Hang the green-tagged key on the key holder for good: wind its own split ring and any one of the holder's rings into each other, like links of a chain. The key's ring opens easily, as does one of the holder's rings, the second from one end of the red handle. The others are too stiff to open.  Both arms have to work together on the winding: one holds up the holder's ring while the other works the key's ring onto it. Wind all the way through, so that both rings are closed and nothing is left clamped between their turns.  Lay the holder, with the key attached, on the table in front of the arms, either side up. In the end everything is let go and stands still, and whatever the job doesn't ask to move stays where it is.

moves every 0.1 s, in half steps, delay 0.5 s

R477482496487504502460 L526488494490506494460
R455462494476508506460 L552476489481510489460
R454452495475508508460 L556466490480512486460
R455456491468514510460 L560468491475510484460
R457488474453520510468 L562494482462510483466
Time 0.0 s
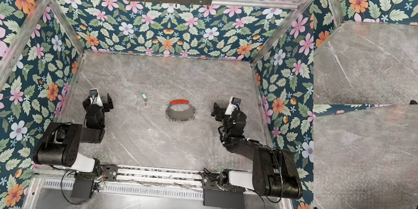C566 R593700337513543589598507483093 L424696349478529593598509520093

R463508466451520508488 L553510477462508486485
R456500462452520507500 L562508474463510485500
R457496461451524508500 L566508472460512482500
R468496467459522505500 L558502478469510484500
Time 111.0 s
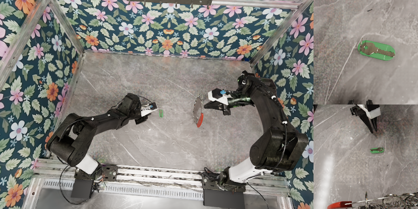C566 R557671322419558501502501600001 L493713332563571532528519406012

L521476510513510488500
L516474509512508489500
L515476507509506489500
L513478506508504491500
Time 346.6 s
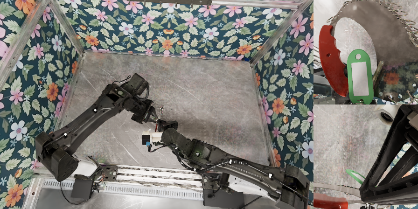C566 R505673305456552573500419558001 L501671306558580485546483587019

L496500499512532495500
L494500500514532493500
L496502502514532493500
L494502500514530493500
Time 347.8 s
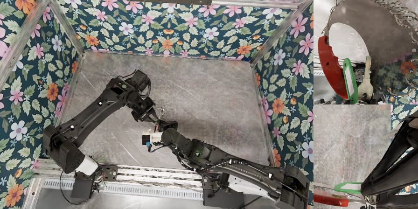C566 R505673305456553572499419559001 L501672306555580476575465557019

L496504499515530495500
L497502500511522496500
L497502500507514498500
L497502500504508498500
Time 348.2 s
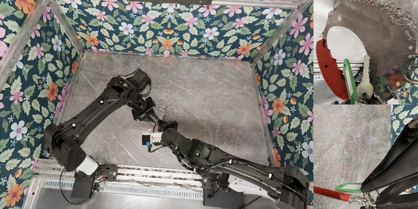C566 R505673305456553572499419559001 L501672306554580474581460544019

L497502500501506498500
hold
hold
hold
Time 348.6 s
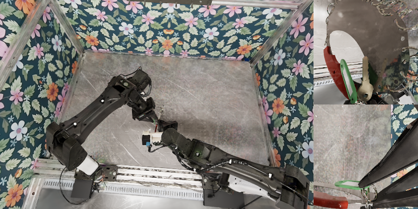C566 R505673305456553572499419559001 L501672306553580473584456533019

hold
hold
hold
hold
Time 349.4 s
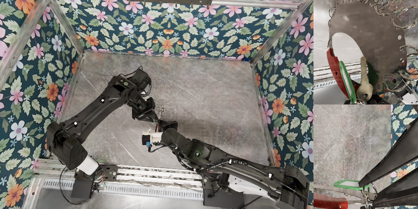C566 R505673305456553572499419559001 L500672306553580472584455529019

hold
hold
hold
hold
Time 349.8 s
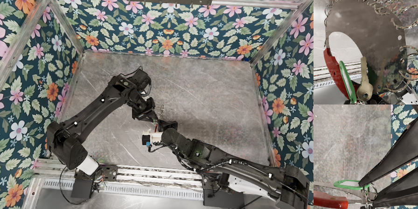C566 R505673305456553572499419559001 L500672306553580472584455530019

hold
hold
hold
hold
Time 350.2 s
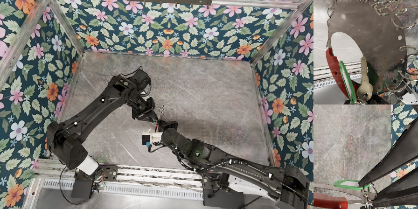C566 R505673305456553572499419559001 L500672306553580472584455530019

hold
hold
hold
hold
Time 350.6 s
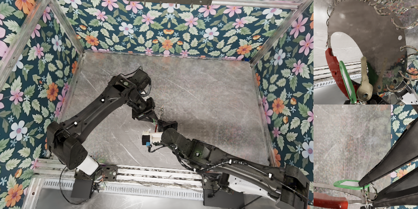C566 R505673305455553572499419559001 L500672306553580472584455530019

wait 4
L498502499502502501500
L498502499505506504500
L496502499507508504500
L494502498509510505500
L494504498510510503500
L495504496510512503500
L494504498510510503500
L494504498509510505500
L494502498507508504500
L495502496506506505500
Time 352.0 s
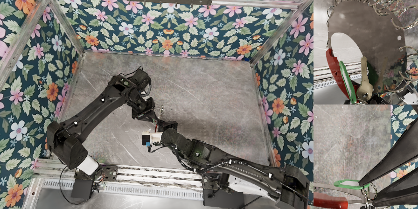C566 R505673305455553572499419558001 L500672306552581472585455527019

L497502495505506504500
L497502495505504504500
R504506498
R504506498
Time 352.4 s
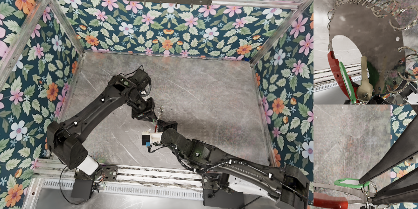C566 R504673305455552572499419558001 L500673306551582473586454524019

R504506498
R503506497 L501496498
R503506497
R503504497
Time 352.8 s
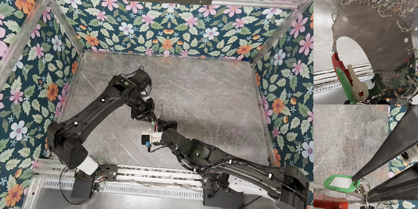C566 R504672305455551573501418558001 L499673306549583473587456522019

R503504497
R503504497
R503504497
R501504498
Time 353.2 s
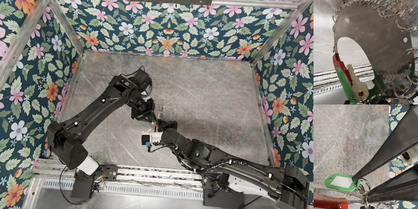C566 R504672305455551573500418558001 L499674306548583473587456521019

R501504498
R501504498
R501504498
R501504498
hold
R501504498
R501504498
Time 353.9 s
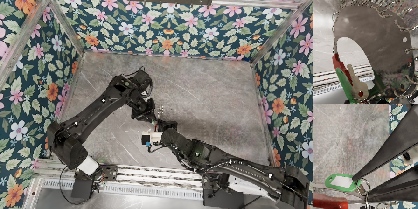C566 R504672305455552573500419558001 L499674306548584474587456521019

R501504498 L498500499498500499514
R501504498 L498500499498500499509
hold
R494494500 L505500504
R492492501 L504498508
R492492501 L502494510
R492492501 L494482513
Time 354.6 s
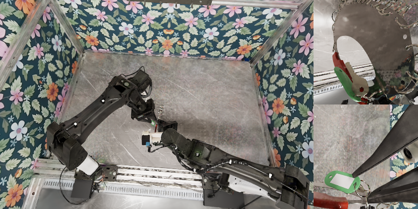C566 R505673305457554573498419559001 L498673305548584473588457521029

R492492501 L487468518
R494494500 L482450521
R496496499 L480440517
L482452511
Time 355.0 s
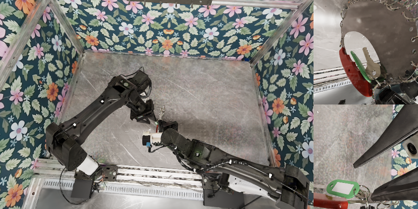C566 R506674305457554573498419559001 L498673304547584473588457521028

L488468505
L493490502493502502500
L499500504493502502500
L504504508
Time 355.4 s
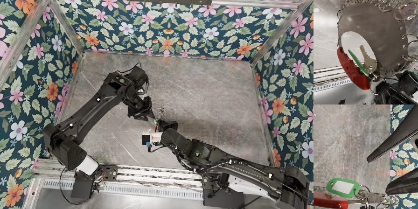C566 R505672305456552573499419558001 L495666307549584475587455520028

L507506511
L507504514
L508504515
L507504514
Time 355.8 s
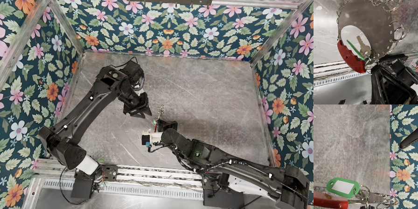C566 R505672305455552573499419558001 L493662306548584474587456519028

L505502507
hold
hold
hold
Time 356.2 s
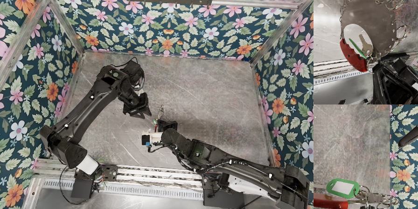C566 R505672305455552573500419558001 L493662307548584473588456520028

hold
hold
hold
L479498522500490500500
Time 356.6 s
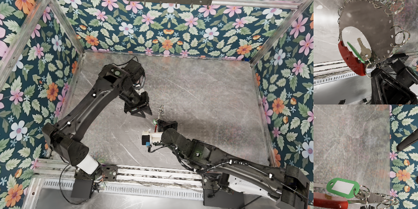C566 R505672305455552573500419558001 L493662308548583473588456520028

L458494543500480500500
L444492560500472500500
R493500515488502498500 L437492559500472500500
R485500527479502498500 L438494552499472502500
R477498536471502497500 L438496545499474502500
R469498537467500496500 L435496539499474502500
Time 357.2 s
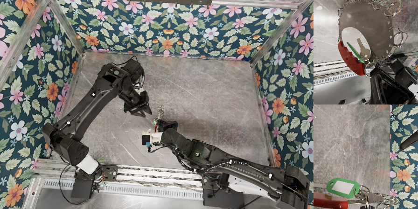C566 R505672305455552573500419558001 L491662311550583475586456524028

R471506531463498495500 L429496537497472500500
R475514523464496493500 L434494531496474502500
R480518520460496492500 L431492526497472500500
R484522518457496492500 L429492521497472500500
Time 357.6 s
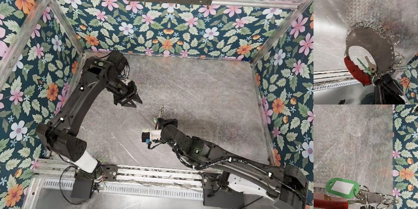C566 R504671309457557570501423563001 L480660322554583486580455538028

R486520517460496492500 L432496516497474500500
R491522513458498493500 L429494513497472500500
R495524509457496492500 L427492509497472500500
R495522509458496493500 L428492507499472502500
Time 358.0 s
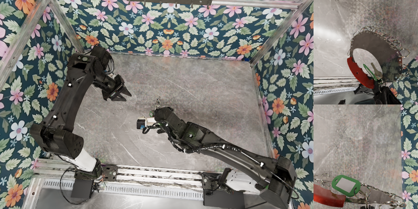C566 R500670316458566562502433574001 L469659328555583494573455551028

R499522510458496493500 L425490508499472502500
R501524508457496492500 L424488506500472500500
R502526507457496492500 L425488505500472500500
R503528505455496491500 L422488505500472500500
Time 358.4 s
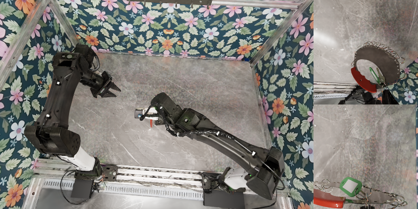C566 R499670321459576550503446584001 L456659333556583503564455563028

R506530502452496491500 L422490502500472500500
R506530500452494491500 L422490502500474500500
R508530496448494493500 L450496500497482500500
R509534492441494492500 L481498497497492500500
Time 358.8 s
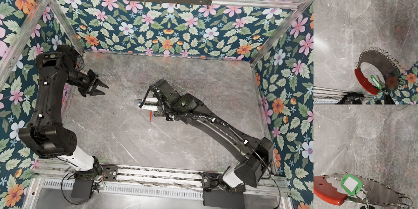C566 R498669327460583539504459591001 L442659336554583512552456573028

R514536480444496489500 L501502496
R521542466449496486500 L504502495
R544550445457498482500 L505502494
R559552440467502480500 L507502495
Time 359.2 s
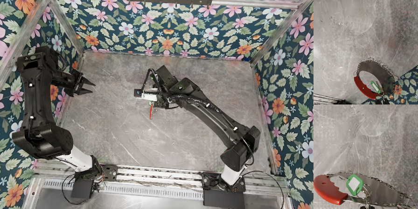C566 R498670332461589525505475597001 L429657337551583521540455580028

R570554442474504478500 L504502495
R584542448483506480500 L503502497
R582530459490508481500
R577534465491510479500
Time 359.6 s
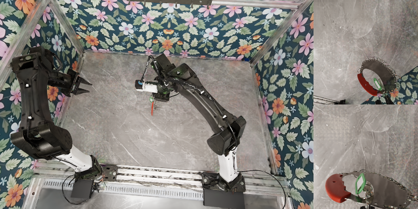C566 R500673335464593511507491599001 L429657337551583521540455580028

R570532470491510479500
R567530470491512479500
R570530470493512481500
R574532468491512479500
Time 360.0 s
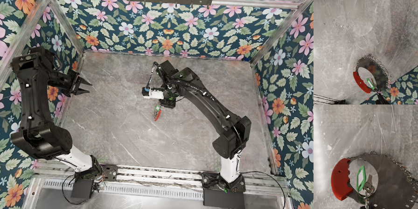C566 R512680328473596503510499599001 L429657337551583521540455580028

R581544464488512477500
R585554465486512473500
R585564462483510470500
R586570460482510469500
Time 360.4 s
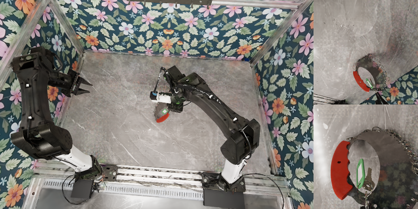C566 R520684326479598505516498599001 L429657337552583521540456580028

R587574459480508468500
R586578457480508468499
R579578462483504470499
R575574467485502474499
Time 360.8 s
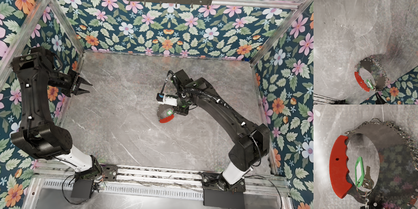C566 R528687324482598508522497597001 L429657337551583520540456580028

R567570470488500477499
R559560474490498481499
R542544478492494485500
R531536479492494491500
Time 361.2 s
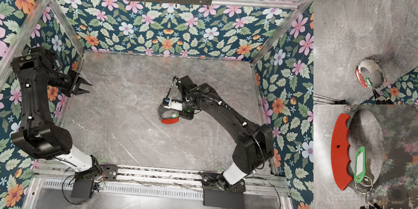C566 R537697320490599504527499596001 L429657337551583520540456580028

R522532480492492494500
R522534477490494494500
R522530477490494494500
R522526477490494494500
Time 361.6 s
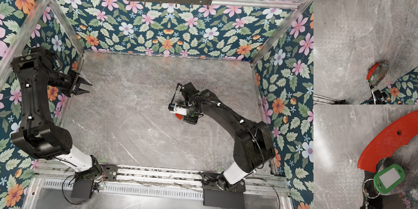C566 R545706318498600502530499595001 L429657337551583520540456580028

R522528474488494492500
R522528471488494492500
R522528471485494493500
R523526470485494493500
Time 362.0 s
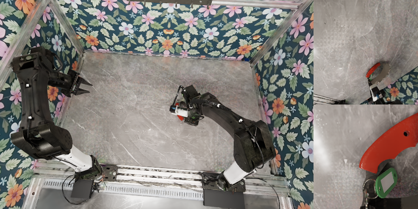C566 R547710319498600504529497596001 L429657337551583520540456580028

R520524470485494493500
R520522467484494491500
R520522464482494490500
R521522463482494490500
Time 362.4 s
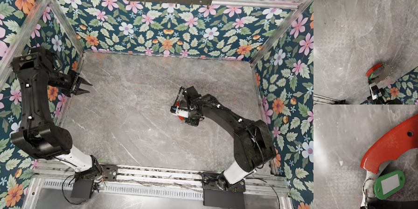C566 R547712319497600505529496596001 L429657337551583520540456580028

R521522463482496490500
R518520463482496490500
R518520463482496490500
R518518466482498490500
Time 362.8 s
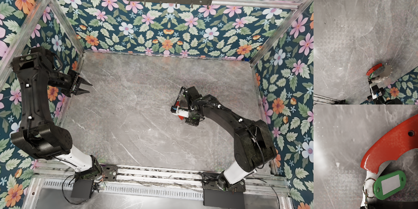C566 R547712320496600506529495596001 L429657337551583520540456580028

R517518465484498491500
R515516470485500493500
R509510477488500495500
R503504490494500498499
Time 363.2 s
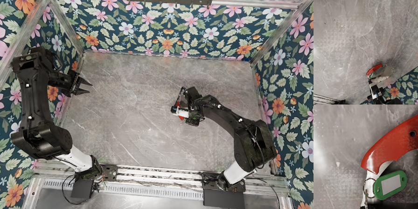C566 R548713320496600506528495596001 L429657337551583520540456580028

R497498503
R494494510
R491492516507500504500
R491492516507500504500
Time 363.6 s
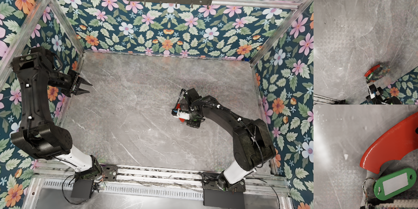C566 R550715315500600498527501596001 L429657337551583520540456580028

R491492516507500504500
R491494516507500504500
R491492516507500504500
R491494516507500504500
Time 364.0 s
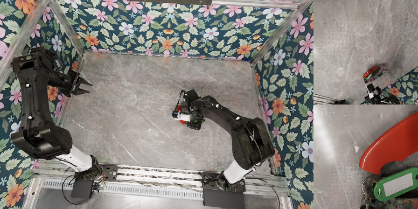C566 R551716313502600495527504596001 L429657337551583520540456580028

R493494515507500504500
R493494515507500504500
R492494512506500502500
R494494510
R495494506
R496494505
R496494505
R496494505
